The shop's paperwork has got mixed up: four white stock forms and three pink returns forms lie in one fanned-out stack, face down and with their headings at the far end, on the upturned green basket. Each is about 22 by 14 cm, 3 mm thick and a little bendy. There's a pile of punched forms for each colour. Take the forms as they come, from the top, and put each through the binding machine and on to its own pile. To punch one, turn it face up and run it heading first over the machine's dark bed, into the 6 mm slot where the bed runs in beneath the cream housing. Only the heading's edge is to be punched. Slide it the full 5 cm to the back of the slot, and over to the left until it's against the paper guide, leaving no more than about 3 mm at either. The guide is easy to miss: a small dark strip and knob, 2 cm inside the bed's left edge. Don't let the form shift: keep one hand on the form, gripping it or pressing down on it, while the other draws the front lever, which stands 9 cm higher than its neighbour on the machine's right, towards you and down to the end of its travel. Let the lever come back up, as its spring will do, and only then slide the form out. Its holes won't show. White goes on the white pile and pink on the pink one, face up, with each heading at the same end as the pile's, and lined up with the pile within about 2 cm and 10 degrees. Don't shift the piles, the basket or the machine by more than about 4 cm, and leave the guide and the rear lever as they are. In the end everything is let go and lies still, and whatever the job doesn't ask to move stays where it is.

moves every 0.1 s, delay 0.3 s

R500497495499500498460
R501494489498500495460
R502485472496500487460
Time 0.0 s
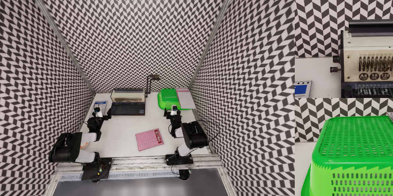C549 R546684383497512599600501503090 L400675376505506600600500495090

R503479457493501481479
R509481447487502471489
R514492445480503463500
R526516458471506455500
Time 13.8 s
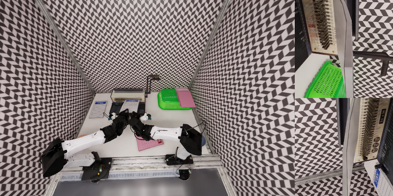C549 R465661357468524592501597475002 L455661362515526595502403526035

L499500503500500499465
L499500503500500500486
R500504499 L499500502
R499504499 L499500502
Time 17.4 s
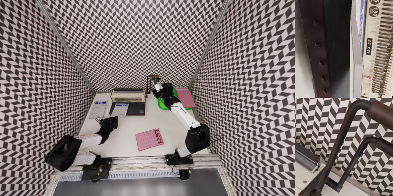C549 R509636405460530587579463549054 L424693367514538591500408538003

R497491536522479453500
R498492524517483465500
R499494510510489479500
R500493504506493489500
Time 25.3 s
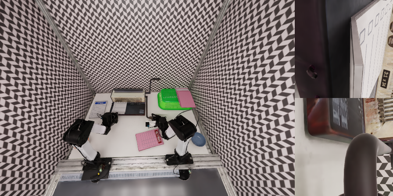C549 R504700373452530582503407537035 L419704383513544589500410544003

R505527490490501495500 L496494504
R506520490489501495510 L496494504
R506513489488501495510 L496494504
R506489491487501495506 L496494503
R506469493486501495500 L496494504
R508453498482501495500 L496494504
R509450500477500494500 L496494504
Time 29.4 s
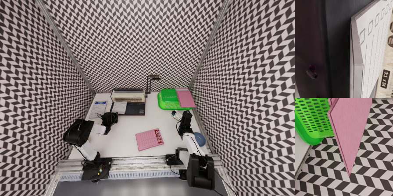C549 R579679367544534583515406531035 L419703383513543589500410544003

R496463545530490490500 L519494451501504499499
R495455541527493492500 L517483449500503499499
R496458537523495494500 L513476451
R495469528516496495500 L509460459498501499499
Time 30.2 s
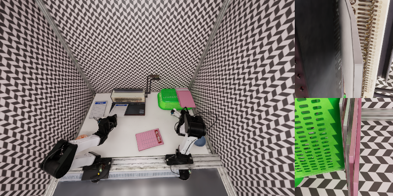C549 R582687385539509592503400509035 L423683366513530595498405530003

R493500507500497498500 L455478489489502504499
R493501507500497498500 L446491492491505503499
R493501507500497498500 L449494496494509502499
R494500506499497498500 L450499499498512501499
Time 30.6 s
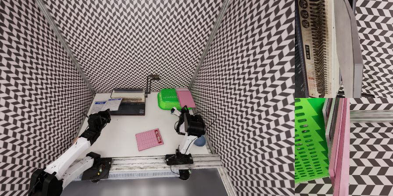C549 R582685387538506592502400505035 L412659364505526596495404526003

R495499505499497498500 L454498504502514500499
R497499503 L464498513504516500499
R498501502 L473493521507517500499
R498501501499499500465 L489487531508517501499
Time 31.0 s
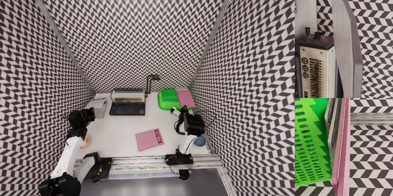C549 R581685388537505593501400505035 L379655364491530595493405530003

R499502501499499500465 L499480537510516503499
R499502500499500500486 L505480542509514503499
L505484543507511503499
L506488544506510502499
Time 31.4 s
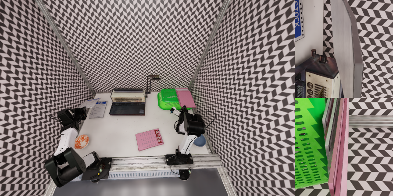C549 R580685388536505593500400505009 L366658370496532595491406532003

L507490545505509501499
L506495542504508501499
L506500538504506500499
R501494499 L508513529503506500499
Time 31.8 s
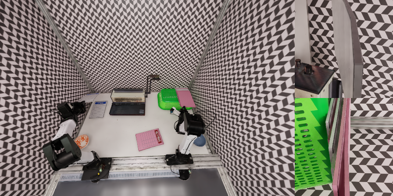C549 R580686388536506593500400506002 L361656384500529596494404529003

R501489497 L511524522503506500499
R501477495 L514536513503506500499
R501467492 L517544506503506500499
R501470492 L520550496501506499499
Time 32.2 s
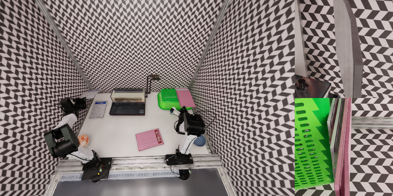C549 R580686388536506593500400507002 L357660394501528596495404528003

R502480492 L520548490500506499499
R502497496497500501499 L520542480498506500499
R503503498496500501499 L520539474496506500499
R503502499 L519542471493506500499
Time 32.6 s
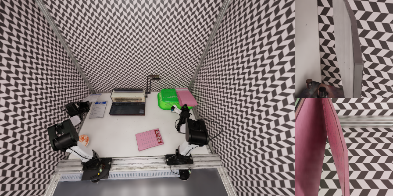C549 R580674386536502593499400502002 L357675395501530595494405530003

R502499499 L518545471491507500499
R502494499 L519545477491508499499
R502492500 L520547482491508499499
R502493500 L521544487492508498499
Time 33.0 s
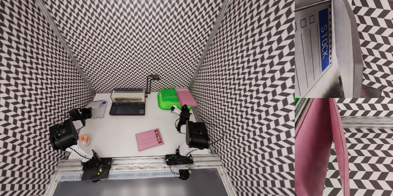C549 R579676386535508593500400508002 L358691386500538592493408538003

R502495500 L521538489494508498499
R502497500 L519526492497507498499
R501497500 L518518494499506498499
R501497500 L518512495500506498499
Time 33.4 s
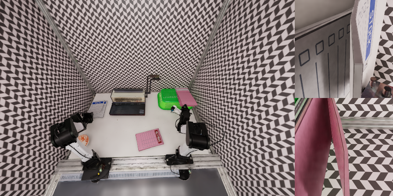C549 R579675386535507593500400507002 L359703382501546589493412546003

R501497500 L518509495499506498499
R501498500 L518508495499506497499
L518508494499506497499
L518508494499506497499
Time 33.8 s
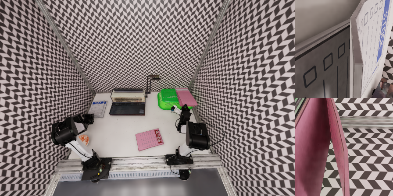C549 R580675386535506593500400507002 L359706381501547588494412547003

L518509494499506497499
L517508496498506497499
L513505498499505498499
L509503499499503498499
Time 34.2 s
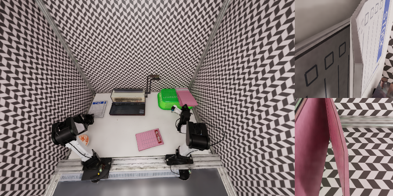C549 R580675386535506593500400506002 L360707381502547588494412547003

L506503499
L505503499
L504502500
L503502499
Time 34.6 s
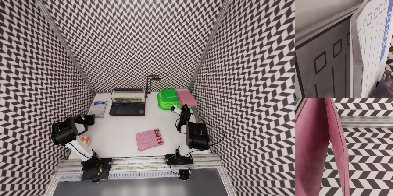C549 R580675386535506593500400506002 L362708380505547588495412547003

L501502499
hold
hold
hold
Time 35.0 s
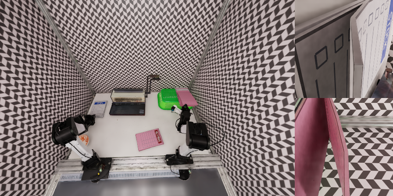C549 R580674386535506593500400506002 L363708380506547588495412547003

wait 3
R497496498501500502499 L500500500500500500521
R494491496501499504499 L500499501500500500521
R486478491503499509499 L500497501499500500515
R479469486503498514499 L499494503499500500500
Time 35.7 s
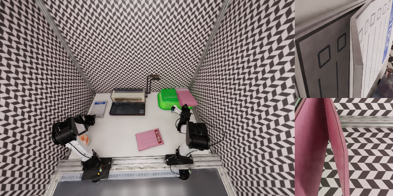C549 R580674386535505593500400506002 L363708380506548588495412548005

R468466482504496522499 L499490502493500500500
R465470480502496529499 L498485501487500501500
R462486480499495538499 L500481495479500501508
R461500481497495545499 L500478488475500502508
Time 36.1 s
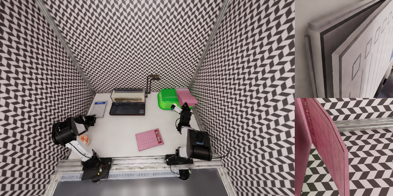C549 R573660382531498595510401495002 L364710378508552585492415552022

R459515483496494551499 L504470478480499502505
R459521484496494555499 L510465470486499502500
R459519483497495557499 L524457467497500502500
R459513482499496558499 L535448472508501503500
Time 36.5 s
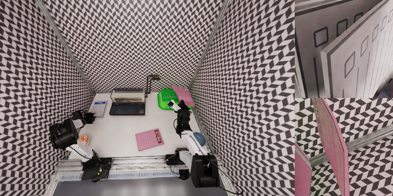C549 R560648376521498598542410489002 L364704379510565576491425565029

R457509483499498559499 L552450475512501503500
R455508484498499559499 L562453479514501502500
R452509485495501559499 L565454483514500502500
R452511486492502559499 L563455484515497502500
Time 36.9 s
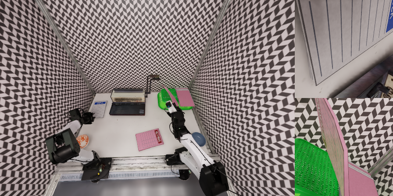C549 R543651371507506600584446497002 L374691369511566574493426567030

R451513487490503558499 L560456484515495501500
R451515488489503558499 L558457484514493500500
R449515488488503557499 L554457485514491500500
R448514488488503557499 L552457486514489500500
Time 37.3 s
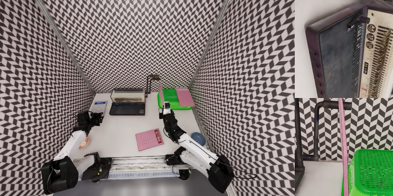C549 R523652366494510599600501506002 L401677362518555582500417555030

R444511490487504557499 L549454488516487500500
R441509491485505558499 L547446490518486499500
R436508493483506558499 L539441494520485498500
R434508493481506557499 L534442498519484496500
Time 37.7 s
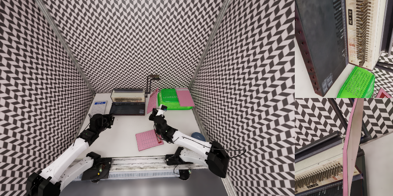C549 R503656361482517597584554506002 L429668355525546585505412546030

R438510494481506552499 L520452502517485495500
R443512494481505547499 L510457504514486494500
R460511495485505536499 L497464505512488494500
R472510496488504526499 L492467506510490494500
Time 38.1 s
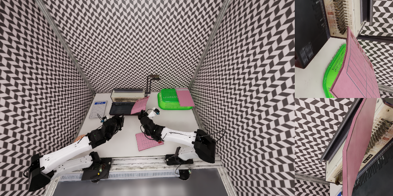C549 R480658359472521594542591493002 L450658349525536590509407535030

R486508497493503515499 L492474505508492494500
R493507497496502507499 L493477504506494495500
R496507497 L495478503506495495500
R497508497 L496478503505496495500
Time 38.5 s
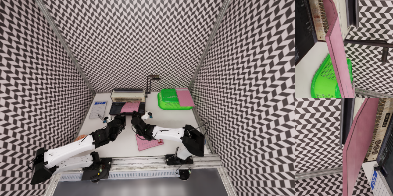C549 R467660358466522592505597478002 L452654349519531593507405530030

R497509497499500496499 L497481503505496495500
R497509497499500496499 L497486502503498497500
R498508498499500496499 L498493500
R500505499499501496499 L499497500
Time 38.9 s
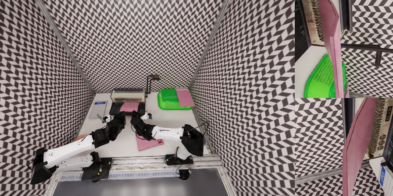C549 R466659358466522591498597476002 L451651350516527595504404527030

R502503500500501497499
R502502500
R503503500
R502503500
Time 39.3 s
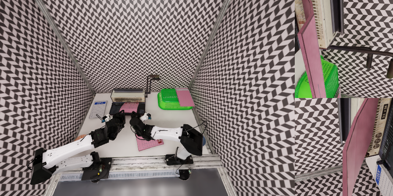C549 R465661357466523591500597475002 L450648350515525596501403525030

R502503500
R501503500
R501503500
R501503500
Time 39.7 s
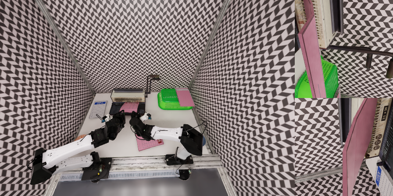C549 R465661357466523591500597475002 L450648350515525596501403525030

R501502500
R501503500
R501502500
R501502500
R501502500
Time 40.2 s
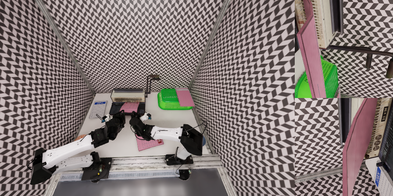C549 R465661357467523591501597476002 L450648350515525596501403525030

hold
hold
hold
hold
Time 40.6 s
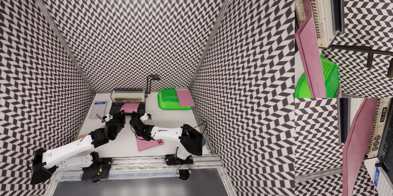C549 R465661357467524591501597476002 L451649350516525595501403525030

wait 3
L500504500500500500507
L500508500500499500506
L502517502
L502527505
L505533513
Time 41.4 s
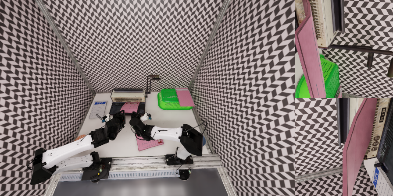C549 R465662357467524591502597476002 L451649350516525595501403525034

L508533519
L509522525
L509515527
L509509523502501498500
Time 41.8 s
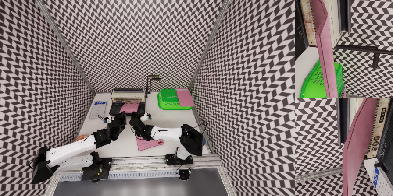C549 R465662357467524591502597476002 L452656353515526595503404526036

L508505519502502498500
L507500512502502497500
L504497508502501497500
L503497505502500498500
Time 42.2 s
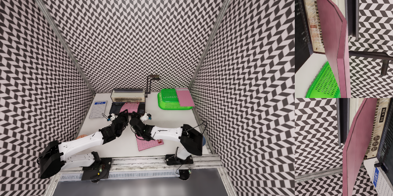C549 R465662357467524591502597476002 L454661360514527595503404527036

L502499504
L501500504501500499465
L501501503501500499465
L500500503501499499486
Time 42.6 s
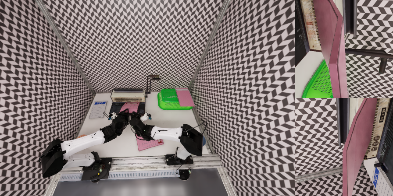C549 R465662357467524591502597476002 L455661361516526595502403526036

R499503498
R499503498
R499503498
R498503497
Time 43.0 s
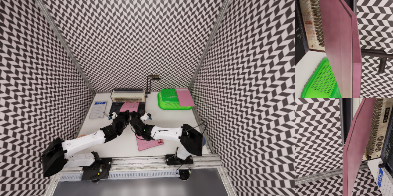C549 R466661358467522592499597476002 L455661362516525595502403525003

R498503497
R498503497499499498529
R498503497499499498529
R499501498499499499519
R500497502 L499501499
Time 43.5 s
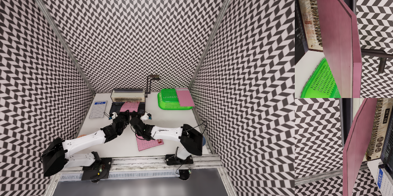C549 R466661358467523592500597476011 L456661362516525595501403525003

R501495503501501503500 L499503499
R501495504501501503500 L499502499
R503495503 L493506498496500501499
R505495501 L488509497493500501499
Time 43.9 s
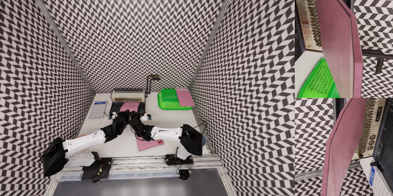C549 R465663356466525591504597475029 L455660362516524596500403524003

R516493498501501501500 L475520496488501501499
R527492495502500500500 L465527495486502499499
R547486501505497491500 L457542495486503499499
R560482508508495483500 L456555495487505500499
R571479521512491469526 L463560497490507500499
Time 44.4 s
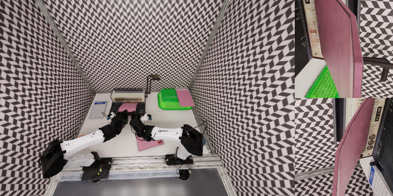C549 R467663356466525591504597475029 L449662363513529595500404529003

R573479528515486458526 L472554501495508499499
R570482533517482448514 L484541505500509498499
R563486532517478442500 L492533508504509497499
R542488533517474438500 L499524508506509497499
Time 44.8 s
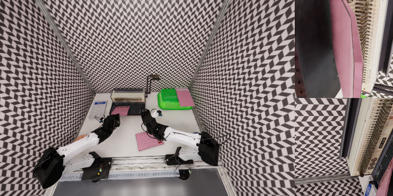C549 R488655361468522592519597483048 L430679363508542591499409542003

R525483535519471436500 L502516508507508497499
R501473540523468435500 L505504508508507497499
R486471543525467433500 L506498506508506497499
R478471546527468432500 L507495503506505498499
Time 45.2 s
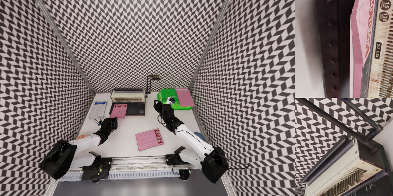C549 R514650375472526593567574500055 L423695364510545589500411545003

R479470548529470432500 L506496501504505499499
R484470550531471432500 L506498499502504499499
R488472552532473432500 L505501498501504499499
R490478554532473432500 L505503497500504500499
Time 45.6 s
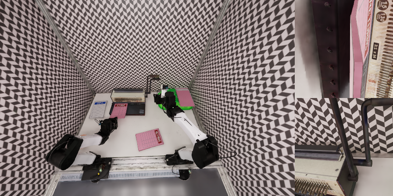C549 R512642391462529588592516535055 L423695367512539591499408540003

R491483557532473432500 L505504496499504500499
R493489555530474436500 L504503497499503500499
R495494552528475440500 L503502498
R496498537521480453500 L502501498
